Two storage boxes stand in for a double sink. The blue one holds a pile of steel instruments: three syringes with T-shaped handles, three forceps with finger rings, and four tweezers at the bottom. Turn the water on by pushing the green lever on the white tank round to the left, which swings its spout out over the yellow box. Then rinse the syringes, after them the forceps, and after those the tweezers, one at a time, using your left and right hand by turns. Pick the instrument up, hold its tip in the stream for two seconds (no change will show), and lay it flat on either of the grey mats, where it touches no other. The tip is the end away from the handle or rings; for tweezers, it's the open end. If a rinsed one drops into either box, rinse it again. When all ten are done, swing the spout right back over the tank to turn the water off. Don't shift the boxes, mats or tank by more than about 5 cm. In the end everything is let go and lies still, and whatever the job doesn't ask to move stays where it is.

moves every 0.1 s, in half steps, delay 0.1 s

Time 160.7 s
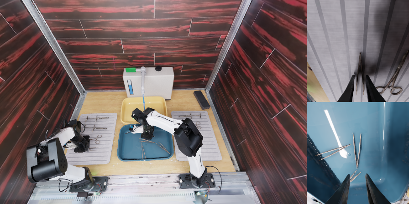C551 R491705342501600498519502598033 L389717328500600499497501600023

R490558502 L499472502
R496542500 L499446502
R496534498 L499420508
R499530497 L496404509
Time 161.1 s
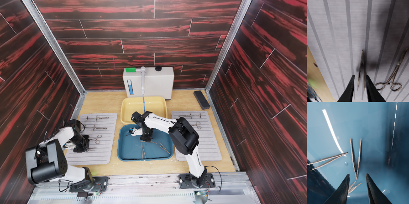C551 R490713343501600498519502598034 L389713327500600498497502600023

R502530496 L499400502
R502526494 L503418493
R505528493 L505426487
R505528493 L506430485
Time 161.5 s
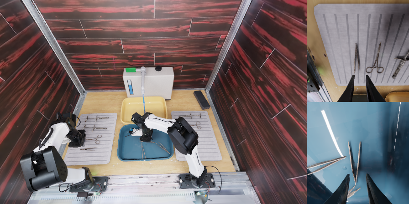C551 R489715343500600498520502598034 L388699329499600501497499600023

R506532492 L504448491
R506532492 L502466494
R506526492 L502484494
R505520493 L501490498
